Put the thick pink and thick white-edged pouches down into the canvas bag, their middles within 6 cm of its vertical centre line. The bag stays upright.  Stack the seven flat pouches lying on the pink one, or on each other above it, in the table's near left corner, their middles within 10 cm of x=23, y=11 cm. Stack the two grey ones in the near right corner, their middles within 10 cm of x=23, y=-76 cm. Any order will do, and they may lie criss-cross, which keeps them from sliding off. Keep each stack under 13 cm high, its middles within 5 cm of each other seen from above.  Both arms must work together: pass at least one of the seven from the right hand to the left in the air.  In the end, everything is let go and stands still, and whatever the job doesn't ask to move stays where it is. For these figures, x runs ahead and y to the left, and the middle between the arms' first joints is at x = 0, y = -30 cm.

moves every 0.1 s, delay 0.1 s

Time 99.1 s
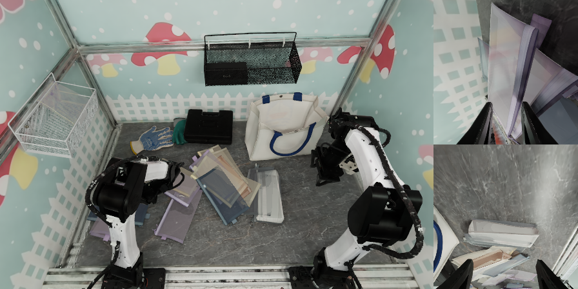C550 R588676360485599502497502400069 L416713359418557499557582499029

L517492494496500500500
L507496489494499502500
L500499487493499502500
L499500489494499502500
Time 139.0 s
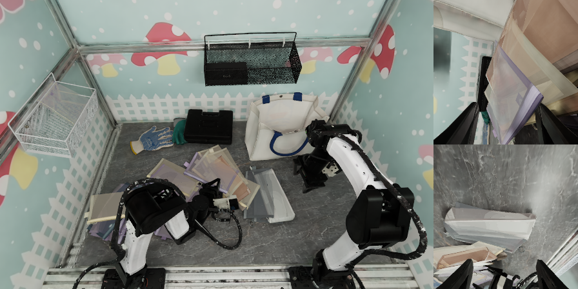C550 R576683357485599499519501402069 L506709371545524586513594467060

L501508499499501504500
L501508499499501504500
L501508499499501504500
L501507499499501504500
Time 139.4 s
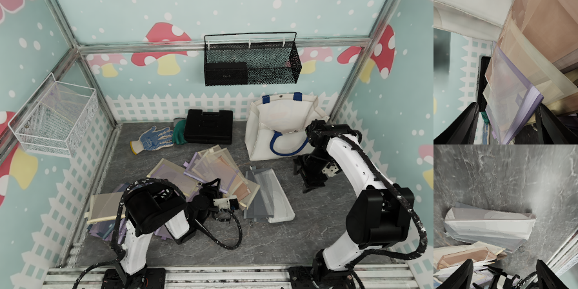C550 R576683357485599499519501402069 L506709371545524586513594467060

L501507499499501503500
L500506499
L500506499
L500505498
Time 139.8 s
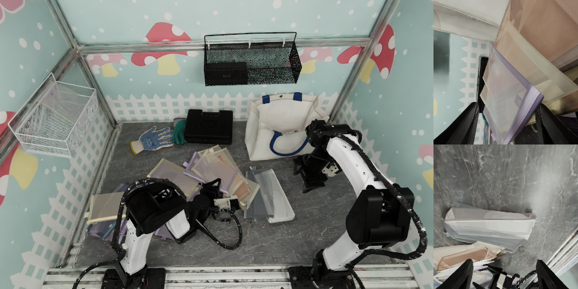C550 R576683357485599499519501402069 L506709371545524586511594468060

L499505498
L499504498
L499504498
L499504499
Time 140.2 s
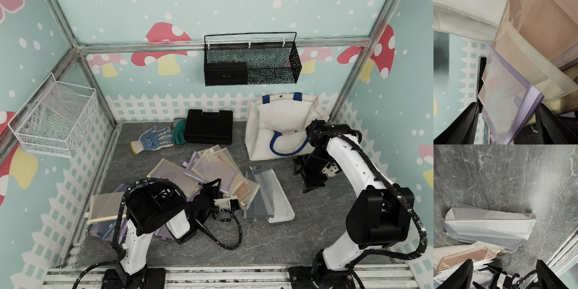C550 R576683357485599499519501402069 L506710371545525586511594468060

L499504499
L499503499
L499503499
L499503499
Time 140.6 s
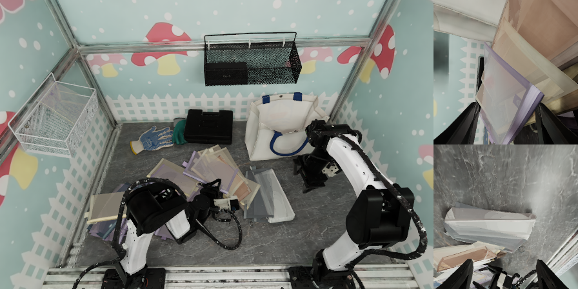C550 R576683357485599499519501402069 L506710371545525586510594467060

L499502499
L499502499
L499502499
L499502499
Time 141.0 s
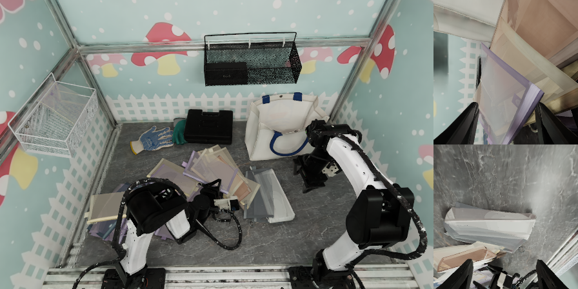C550 R576683357485599499519501402069 L506710371545525585510594467060

hold
hold
hold
hold
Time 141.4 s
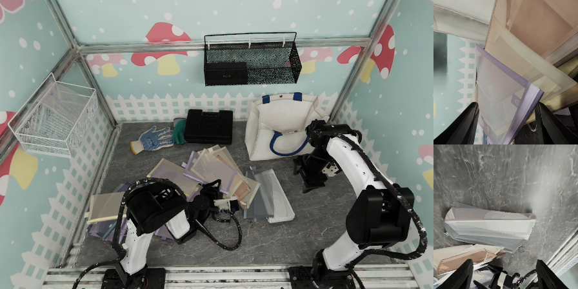C550 R576683357485599499519501402069 L506711371545526585509594466060

hold
L500498501
L500498501
L499497497
L497495494
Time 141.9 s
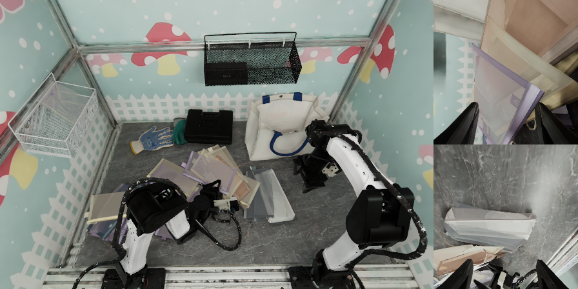C550 R576683357485599499519501402069 L506711371545527585509594466060

L494492489
L493487488
L496482490502499497500
L498480492503499496500
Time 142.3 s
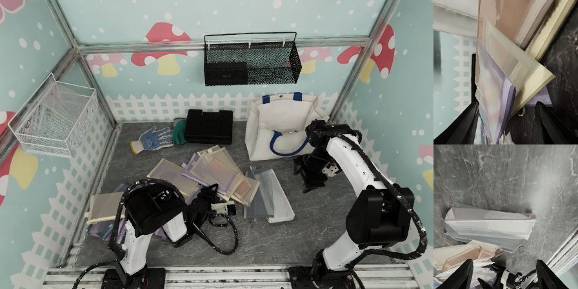C550 R576683357485599499519501402069 L503714367544531584505593463060

L500478495504499494500
L499477496505499494500
L500477497506499493500
L500476496506499493500
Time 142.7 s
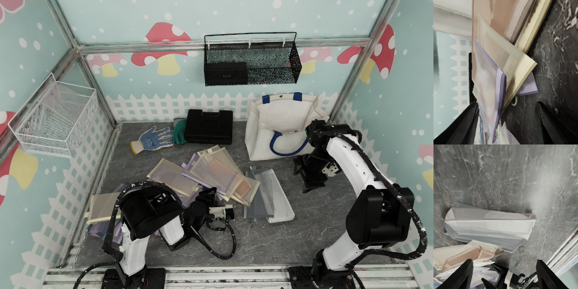C550 R576683357485599499519501402069 L501714363544533583503592461060

L501476497506498493500
L502476499506498493500
L503476502506498492500
L504476504506499492500
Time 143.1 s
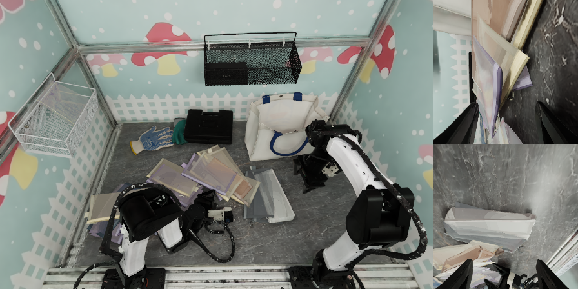C550 R576683357485599499519501402069 L500714361544533583503592461060

L504476504506499492500
L504476504506499492500
L504476504506499492500
L505477505506499493500
L505480504505499494500
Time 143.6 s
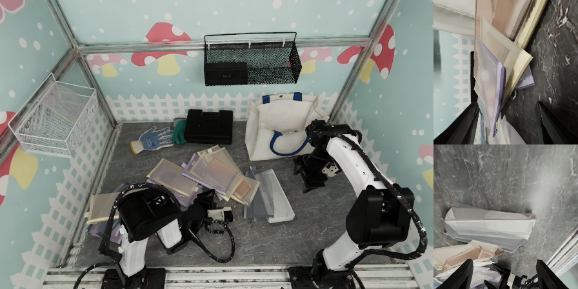C550 R576683357485599499519501402069 L500713361544531584505593463060

L503487503503499496500
L503493502
L502497502
L502499501
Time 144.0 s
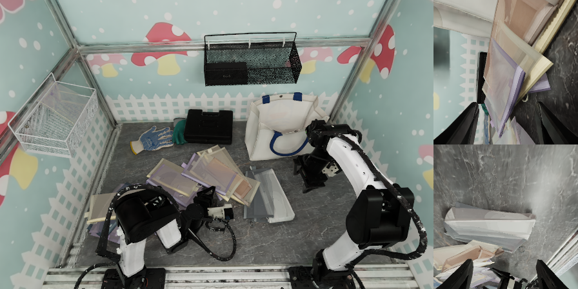C550 R576683357485599499519501402069 L500709362545527585509594466060

hold
hold
hold
hold
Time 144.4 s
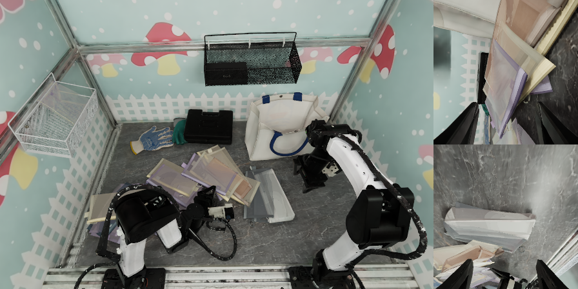C550 R576683357485599499519501402069 L501708362545526586510594466060

hold
L502504497502502504486
L504505495504504506486
L504506495504504506492
L504508498504503507489
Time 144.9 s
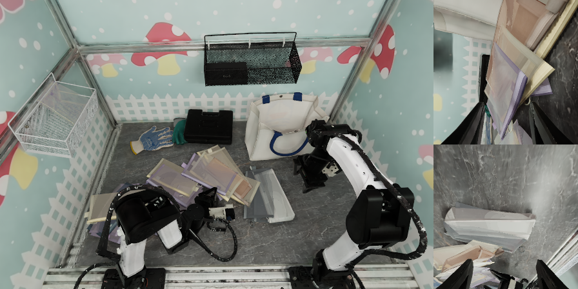C550 R576683357485599499519501402069 L502708362546525585508594468047

L505509501503503507490
L507508503504503508495
L507508503504503508500
L505508502503503507500
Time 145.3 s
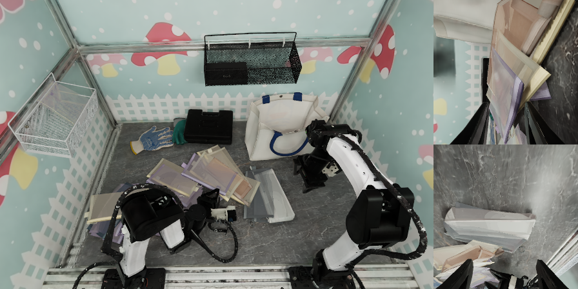C550 R576683357485599499519501402069 L504708362547524585504596471037

L502508500502503506500
L501508499501502504500
L500508499500502503500
L500508499500502503500
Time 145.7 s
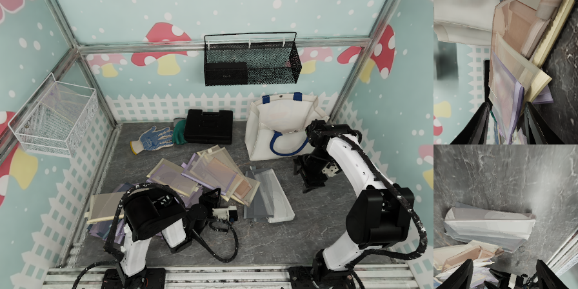C550 R576683357485599499519501402069 L505709363547523585500596473037

L500507499500502503500
L500506499
L500504499
L500502499
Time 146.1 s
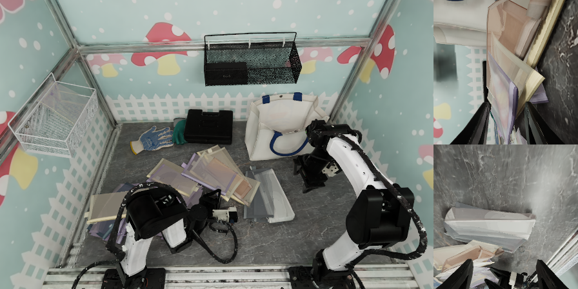C550 R576683357485599499519501402069 L505710362548524585498596473037

hold
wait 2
L502501505
L504501508
L506500510
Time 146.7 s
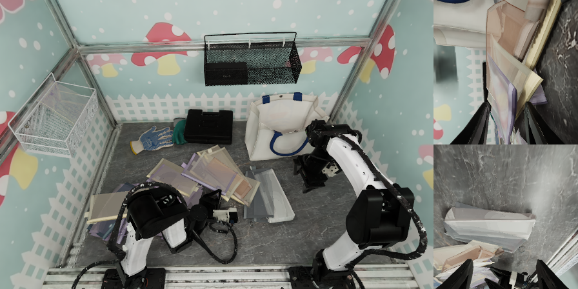C550 R576683357485599499519501402069 L506710362549524584498597474037

L504501511
L502504510
L502506510498499503500
L502506510498499503500
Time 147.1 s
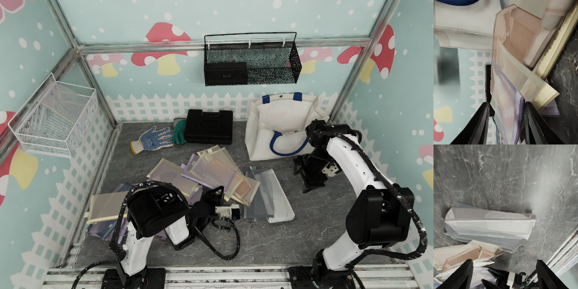C550 R576683357485599499519501402069 L508708366549522584499597475037

L501506509498499503500
L499506506498499502500
L498507504498499502500
L498506503498499502500
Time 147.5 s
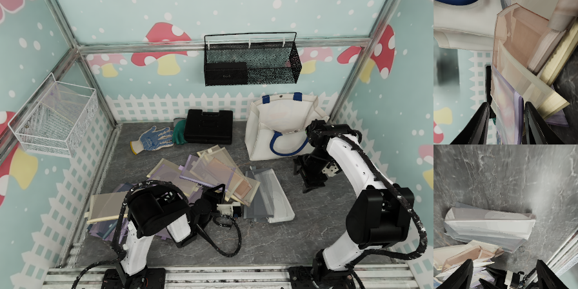C550 R576683357485599499519501402069 L509708367549522584499597475037

L498505503
L498504503
L498504503
L498503502
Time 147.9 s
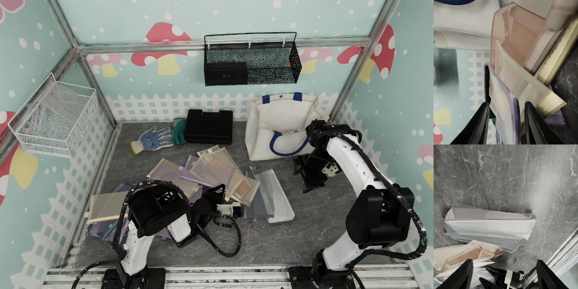C550 R576683357485599499519501402069 L509709367549523584498597474037

L499503501
hold
hold
hold
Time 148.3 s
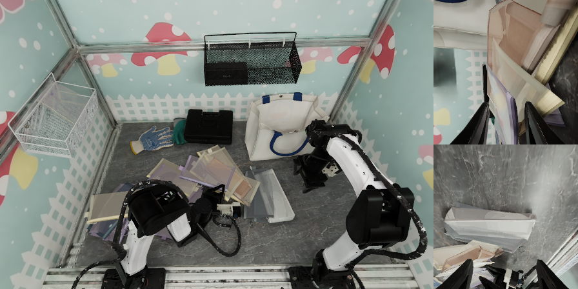C550 R576683357485599499519501402069 L509710368548525584497596473037

hold
L500498503502500498500
L502497506504500496500
L502495506505500495500
L504490506507500494500
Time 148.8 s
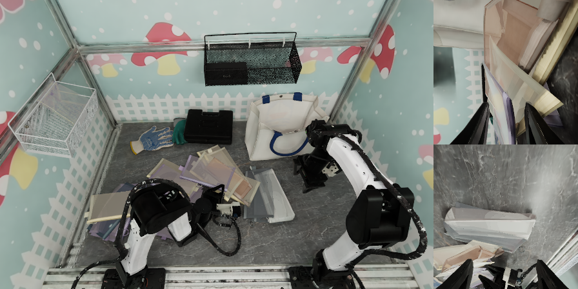C550 R576683357485599499519501402069 L508712369547524585498596473037

L505486506507500494500
L504487505506500495500
L502489503505500496500
L501492501504501498500
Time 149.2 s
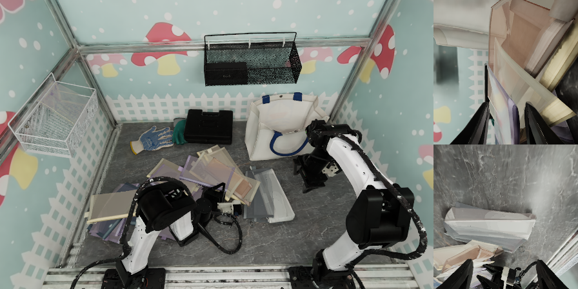C550 R576683357485599499519501402069 L510710370548519586502597477037

L501494501503501498500
L500494501
L501494500
L501495500
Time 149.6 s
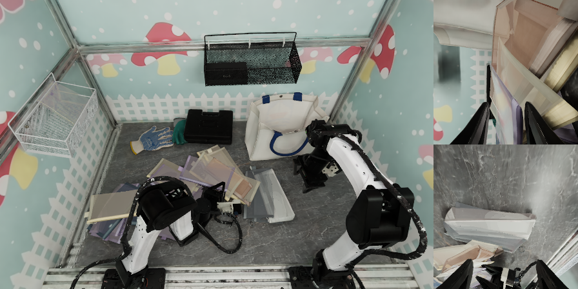C550 R576683357485599499519501402069 L509710371548517586503598479037

L501497499
hold
hold
hold
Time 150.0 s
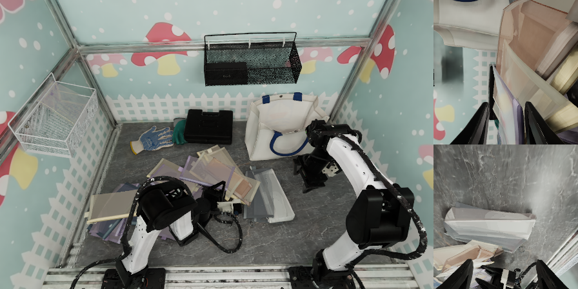C550 R576683357485599499519501402069 L510708371549515586504598480037

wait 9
L500496500
L501490501
L502487501500499497486
L503483502501499494486
L504482504501499492479
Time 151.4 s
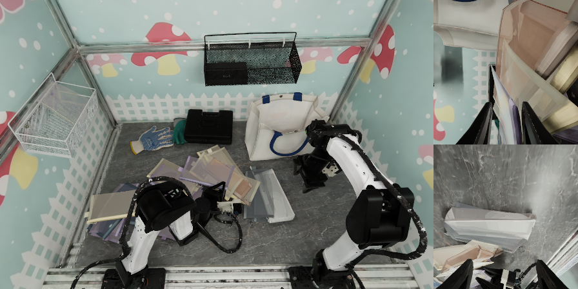C550 R576683357485599499519501402069 L510708371549516586503598480027

L505481507501498490486
L506480506502499491484
L506478505502499492491
L504474504502499494500
